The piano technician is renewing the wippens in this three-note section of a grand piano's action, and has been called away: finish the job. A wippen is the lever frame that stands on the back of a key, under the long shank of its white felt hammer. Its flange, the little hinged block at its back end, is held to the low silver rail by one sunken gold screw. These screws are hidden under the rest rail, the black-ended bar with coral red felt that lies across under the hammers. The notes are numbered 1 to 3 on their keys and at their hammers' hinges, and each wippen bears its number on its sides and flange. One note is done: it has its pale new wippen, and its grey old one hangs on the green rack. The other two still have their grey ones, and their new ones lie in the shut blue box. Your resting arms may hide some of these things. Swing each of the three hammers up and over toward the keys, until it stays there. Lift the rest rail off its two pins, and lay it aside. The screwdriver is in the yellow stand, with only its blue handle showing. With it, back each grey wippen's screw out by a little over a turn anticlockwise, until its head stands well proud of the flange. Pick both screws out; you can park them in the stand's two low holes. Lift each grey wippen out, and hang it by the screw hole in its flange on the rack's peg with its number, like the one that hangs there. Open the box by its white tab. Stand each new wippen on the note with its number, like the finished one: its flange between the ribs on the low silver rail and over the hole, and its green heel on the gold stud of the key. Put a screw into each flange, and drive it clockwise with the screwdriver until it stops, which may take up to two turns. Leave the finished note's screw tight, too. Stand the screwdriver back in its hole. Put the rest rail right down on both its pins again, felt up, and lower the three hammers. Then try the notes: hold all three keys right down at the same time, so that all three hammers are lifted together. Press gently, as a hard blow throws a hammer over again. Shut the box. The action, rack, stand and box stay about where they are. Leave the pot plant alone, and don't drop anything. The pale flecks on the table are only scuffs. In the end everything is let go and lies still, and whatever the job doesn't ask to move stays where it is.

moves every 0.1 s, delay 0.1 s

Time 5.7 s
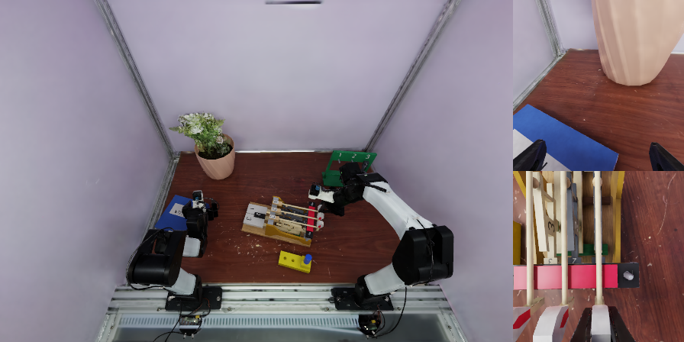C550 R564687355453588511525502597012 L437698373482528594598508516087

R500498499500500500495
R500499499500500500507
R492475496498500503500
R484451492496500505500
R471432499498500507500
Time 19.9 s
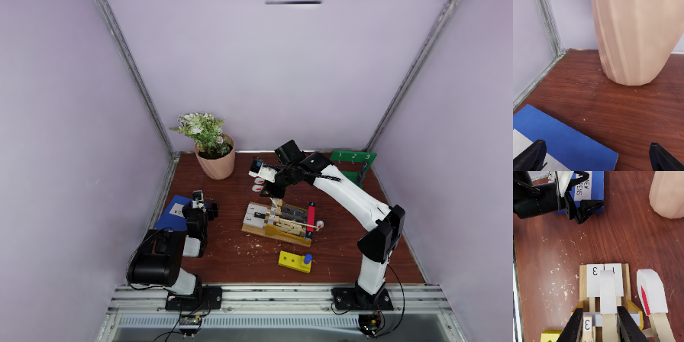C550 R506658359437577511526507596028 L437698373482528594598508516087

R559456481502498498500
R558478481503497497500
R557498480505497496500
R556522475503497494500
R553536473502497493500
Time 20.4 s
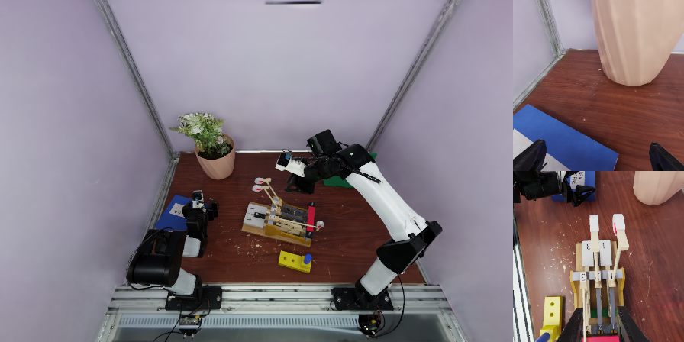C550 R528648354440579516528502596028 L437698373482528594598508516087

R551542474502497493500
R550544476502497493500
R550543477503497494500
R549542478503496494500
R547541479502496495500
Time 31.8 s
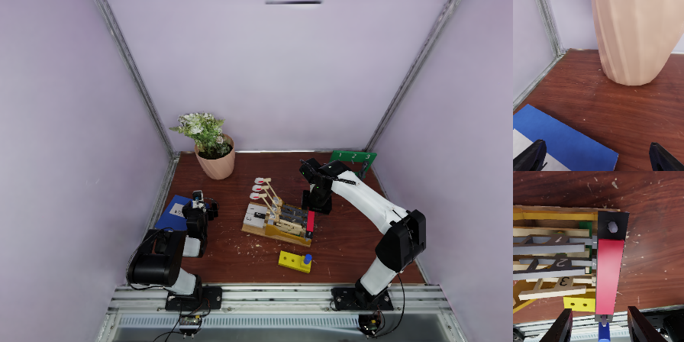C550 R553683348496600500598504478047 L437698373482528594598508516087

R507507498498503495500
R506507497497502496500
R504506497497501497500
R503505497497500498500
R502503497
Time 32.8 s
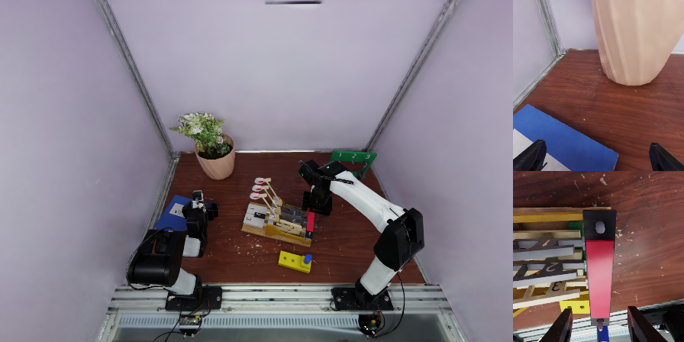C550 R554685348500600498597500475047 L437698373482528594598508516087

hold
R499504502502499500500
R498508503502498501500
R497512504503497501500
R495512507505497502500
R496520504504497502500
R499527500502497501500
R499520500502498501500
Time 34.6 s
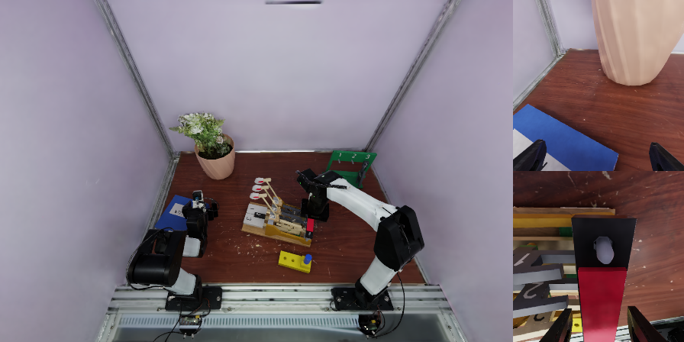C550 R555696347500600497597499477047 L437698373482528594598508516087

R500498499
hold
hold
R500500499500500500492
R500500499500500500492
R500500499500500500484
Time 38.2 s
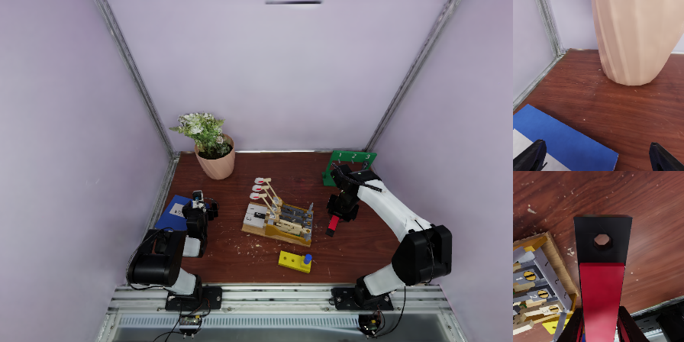C550 R580692345499600499585501447028 L437698373482528594598508516087

R535557507507515500490
R526551507508511500490
R522547506506509500490
R513540501503505499490
R506534496499502499490
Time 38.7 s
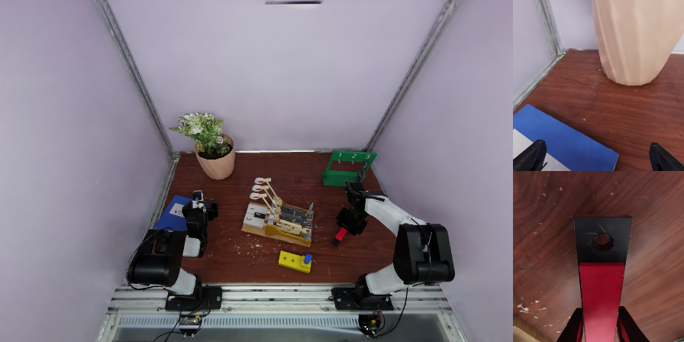C550 R593713342499600499573500432028 L437698373482528594598508516087

R502521496
R501512498
R501506500
R502505498
R501505497
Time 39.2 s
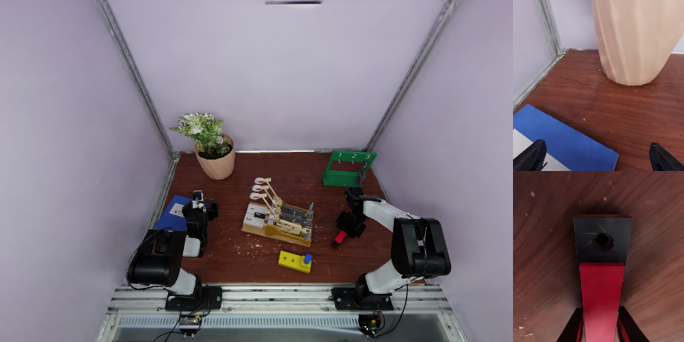C550 R594719342499600499572500431028 L437698373482528594598508516087

R501505496
R501504496
R501503497
hold
hold
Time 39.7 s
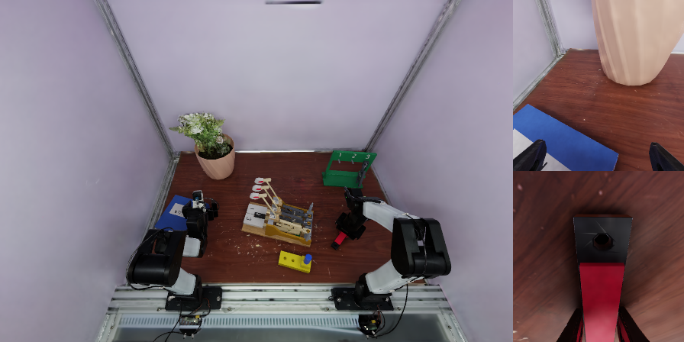C550 R594720341499600498572500431028 L437698373482528594598508516087

hold
R501500500500500500520
R501500500500500500520
R500500500500500500514
hold
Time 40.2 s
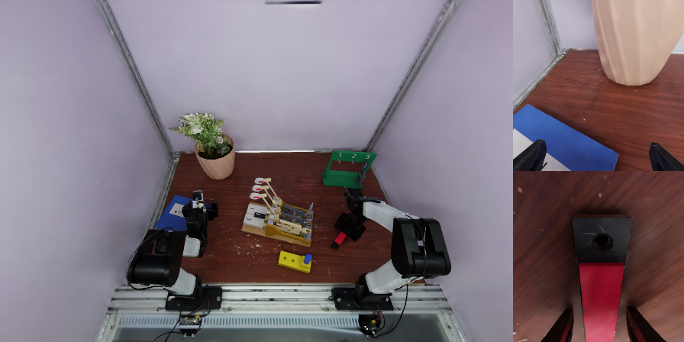C550 R594720341499600498572500431046 L437698373482528594598508516087

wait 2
R498484491497500500500
R496468483493499500500
R482453476497497501500
R469444475502494501500
R456447468505493501500
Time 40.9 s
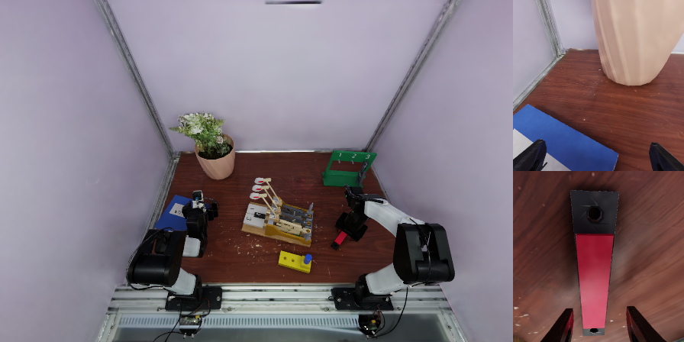C550 R591713338499600497575498433046 L437698373482528594598508516087

R451453463504494502500
R448459462504496504500
R447462463504498505500
R444466465505499507500
R442469467505499508500
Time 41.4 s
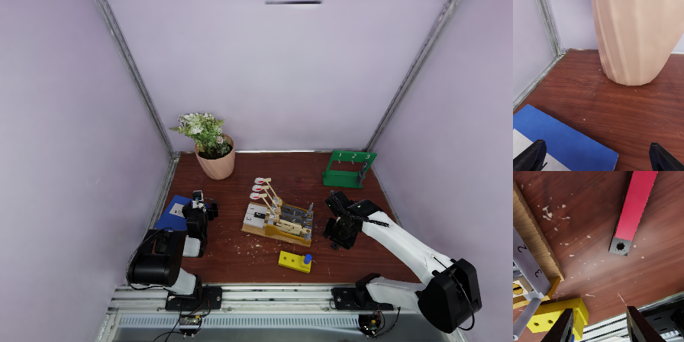C550 R570696324496600506586507449046 L437698373482528594598508516087

R443475468504500510500
R445480470503501511500
R463490480501504508500
R478498489500506506500
R489499499500507504500
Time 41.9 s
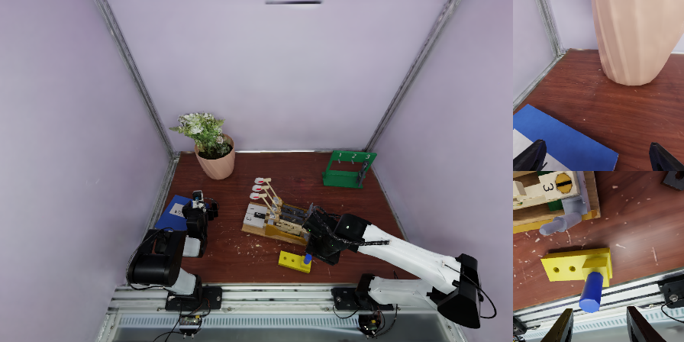C550 R550691311487599508590515458046 L437698373482528594598508516087

R493499501500505503500
R496499500500503502500
R497499499
R497500499
R497500499
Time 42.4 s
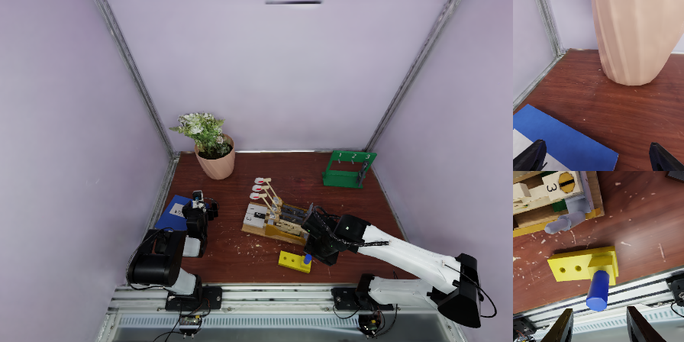C550 R549691311485599509587517454046 L437698373482528594598508516087

R498500500
R498499500
hold
hold
hold
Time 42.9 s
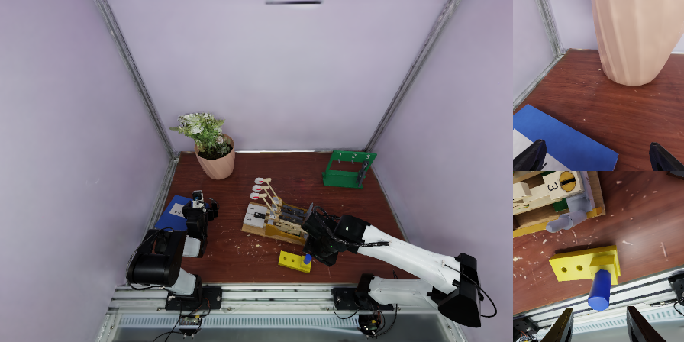C550 R549691311485598509587518453046 L437698373482528594598508516087

R497503498498500498500
R494508497497499496500
R492512496495498494500
R490513497495498493500
R492513499495499493500
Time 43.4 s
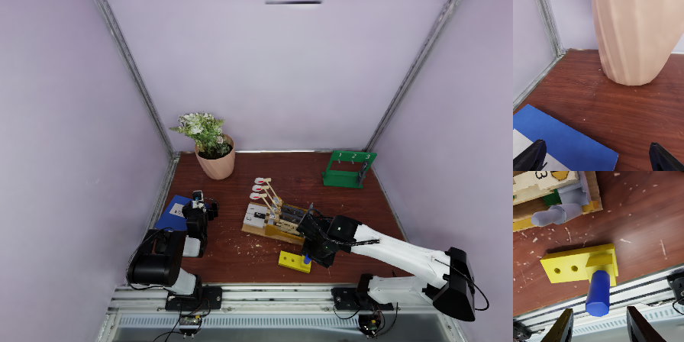C550 R547694310490599505588511454046 L437698373482528594598508516087

R494514501495500492500
R496511502496501494500
R497509502496501494500
R497503502498500497491
R497499502499500499491
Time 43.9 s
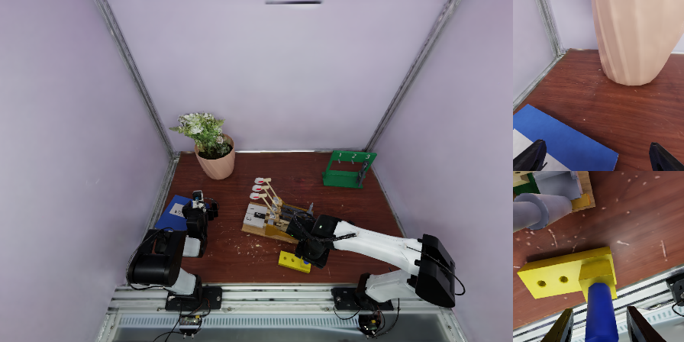C550 R546701309501600498589498454044 L437698373482528594598508516087

R498496502500500500482
R498496502500500501482
R498496502500500501482
R498496501500500501485
R498496501500500500491
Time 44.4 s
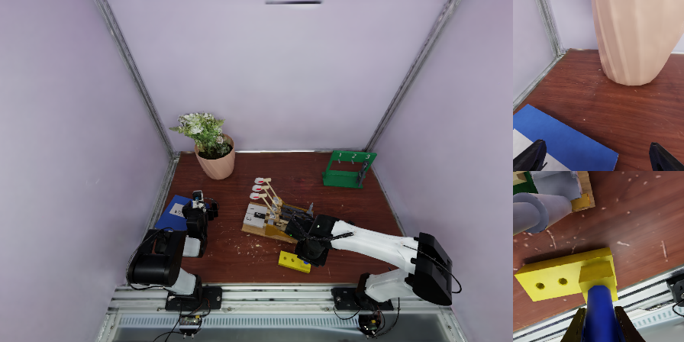C550 R546702309502600497589497454023 L437698373482528594598508516087

R498496501500500500491
R499498501500500500491
hold
hold
hold
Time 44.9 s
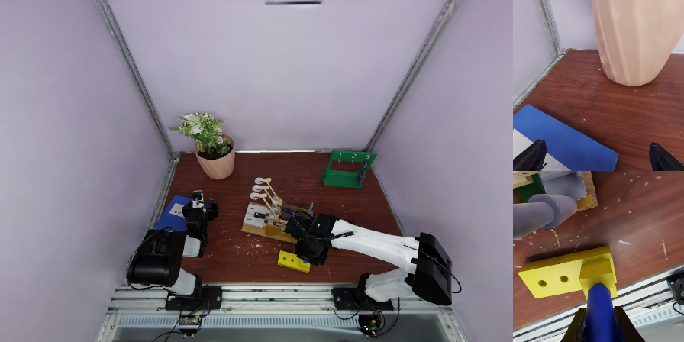C550 R546700310501600498589498454023 L437698373482528594598508516087

R502498499501500501490
R503496498502500503490
R505492497503500505490
R507488496504500507490
R508487495505500507490
R509489495505500507490
R510490495505500506490
R510491495505500507490
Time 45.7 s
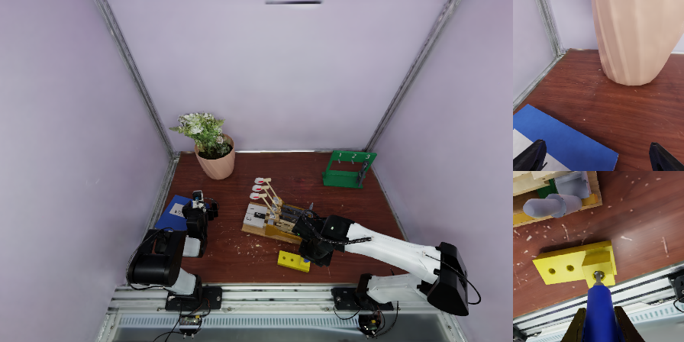C550 R546695309491600504588509454023 L437698373482528594598508516087

R510491495505500507490
R510491495505500507490
R509491495505500507490
R509491495505500507490
R509492495505500506490
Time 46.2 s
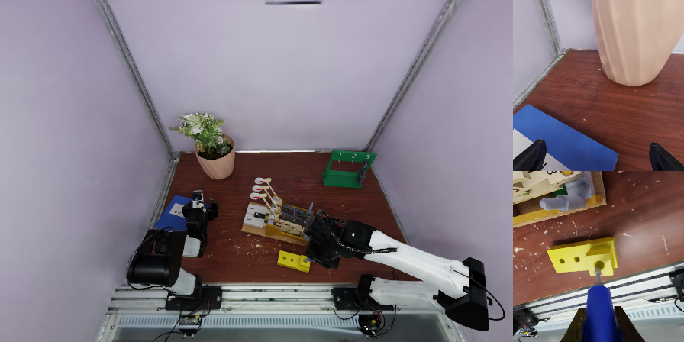C550 R549689308480597511587523455023 L437698373482528594598508516087

R509492496505500506490
R507497497503500504490
R506501497
R504505498
R504506499
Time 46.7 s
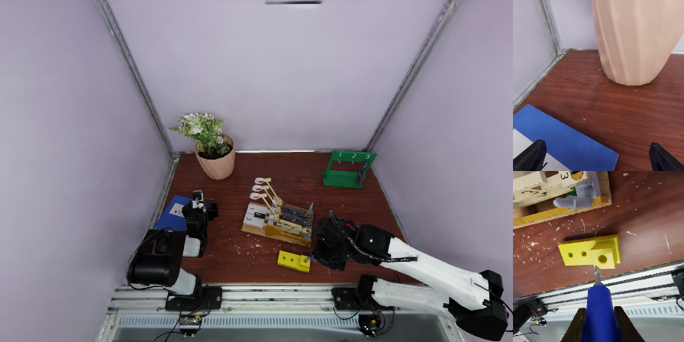C550 R550685307472595515584532457023 L437698373482528594598508516087

R503506499
R503506499
R502504499
hold
hold
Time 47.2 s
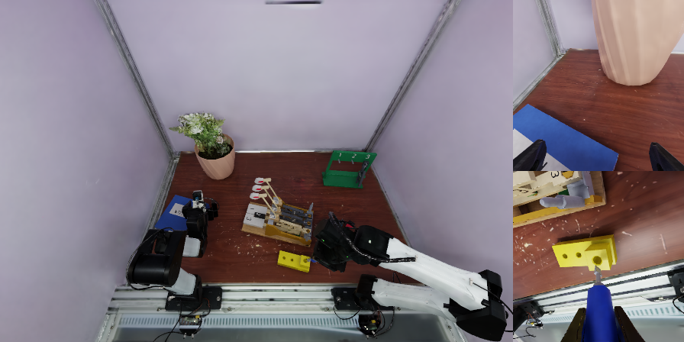C550 R551687306474595514585530456023 L437698373482528594598508516087

hold
hold
hold
R508480511499490492490
R516461520498479483490
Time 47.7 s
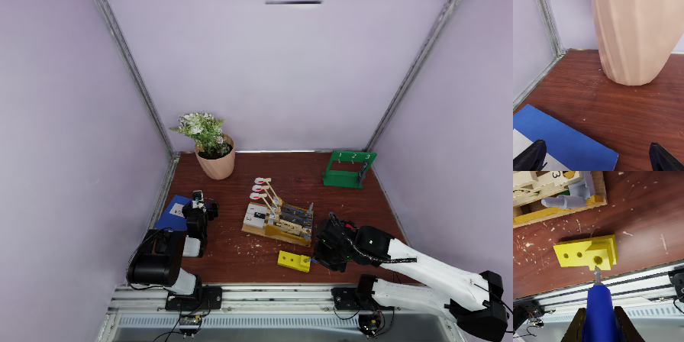C550 R551687306474595514585530457023 L437698373482528594598508516087

R513448539500466481490
R508450548501454480490
R508474553499446480490
R507487555499441481490
R506509554498442483490
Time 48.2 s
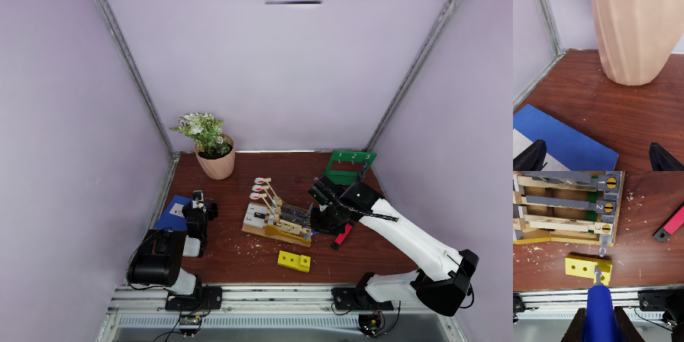C550 R551670328488599511599513491023 L437698373482528594598508516087

R504523553497444486490
R504533542496453489490
R504536535496461493490
R503524520498473496490
R503514508498483498490
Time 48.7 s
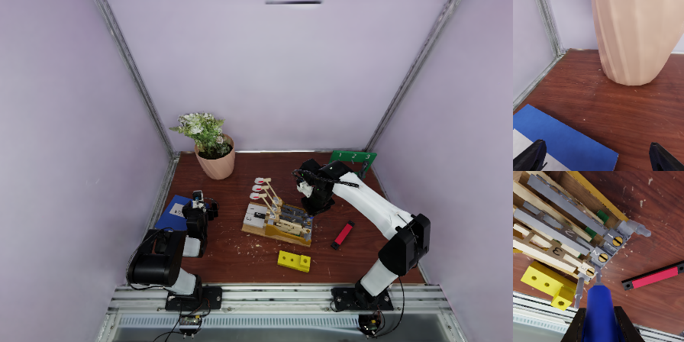C550 R553680346500600502590499543023 L437698373482528594598508516087

R504508500498490498490
R503506499497494499490
R504506498497496499490
R504505499497498499490
R503505498497498499490
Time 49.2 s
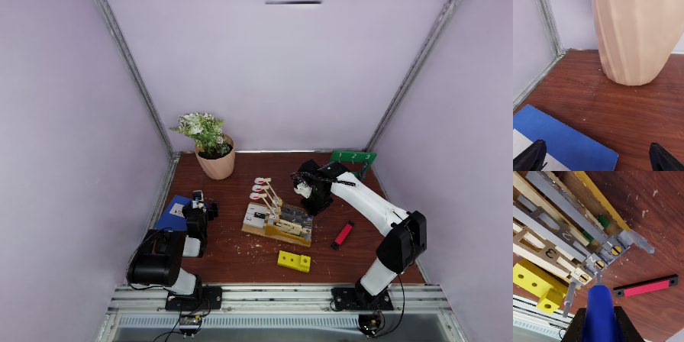C550 R554683348501600502585498553023 L437698373482528594598508516087

R502504498497499499490
R502504497497499499490
R502503497497499499490
R502503497497499499490
R502503498
R502503498
